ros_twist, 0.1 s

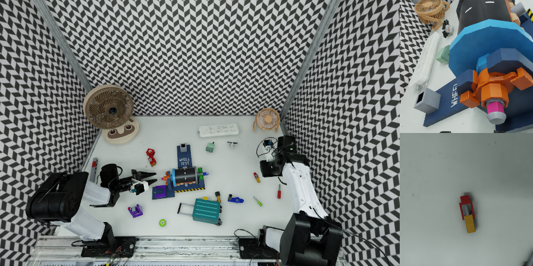R 280 -340 141, 39 5 -92, 12 -99 0, 30. L 265 160 96, 39 -90 -21, -69 -13 -71, 26. Camera -114 -60 871, 64 1 -77, 1 -100 -1

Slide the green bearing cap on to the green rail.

right_twist: {linear: {x: 0.048, y: -0.119, z: -0.069}, angular: {x: -0.04, y: -0.07, z: -0.73}}
right_gripper: {position: 0.030}
left_twist: {linear: {x: 0.048, y: 0.068, z: 0.037}, angular: {x: 0.01, y: 0.57, z: 0.41}}
left_gripper: {position: 0.025}
